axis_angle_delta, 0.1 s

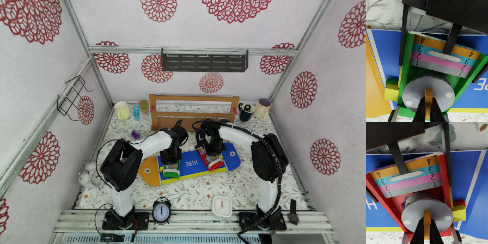R 309 -111 58, -1 -2 -100, 22 -97 2, 7. L 260 113 58, -1 1 -100, 21 -98 -1, 8. Camera -140 60 876, 64 -1 -77, 0 -100 1

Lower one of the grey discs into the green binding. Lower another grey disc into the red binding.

right position: -0.1 0.4 0.4; rotation: 0.70 -0.58 -0.41 1.1; gripper: 0.0
left position: 0.0 -0.1 0.5; rotation: -0.76 -0.59 -0.25 1.0; gripper: 0.0
